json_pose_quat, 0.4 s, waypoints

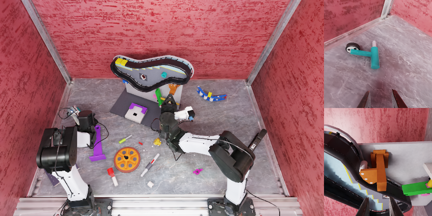R 425 -42 232, 99 -11 0, 0 1 -100, 25. L 425 404 57, 76 43 -49, 60 -75 27, 29. Camera -132 21 962, 57 -3 -82, -1 -100 3
{"right": {"position": [0.425, -0.042, 0.232], "rotation": [0.473, -0.468, 0.531, -0.525], "gripper": 0.025}, "left": {"position": [0.425, 0.404, 0.057], "rotation": [0.052, -0.788, -0.349, -0.504], "gripper": 0.029}}

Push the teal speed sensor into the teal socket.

{"left": {"position": [0.435, 0.420, 0.048], "rotation": [0.060, -0.780, -0.367, -0.503], "gripper": 0.030}}
